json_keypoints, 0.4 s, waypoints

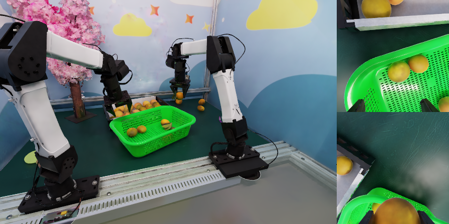R 385 -209 167, 10 -8 -99, -69 -73 -1, 46. L 280 117 146, 32 -14 -94, 9 -98 18, 64. Camera -402 90 432, 88 -26 -40, -28 -96 0
{"right": {"points": [373.0, -199.8, 285.7, 407.9, -185.0, 167.1, 362.5, -233.2, 166.2]}, "left": {"points": [241.0, 133.7, 258.1, 283.1, 75.2, 153.3, 275.9, 157.8, 138.2]}}

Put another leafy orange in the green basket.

{"right": {"points": [280.8, -72.1, 278.6, 302.0, -49.1, 158.8, 263.0, -96.0, 158.5]}, "left": {"points": [167.5, 130.9, 217.0, 238.1, 64.5, 134.5, 219.4, 139.9, 101.1]}}
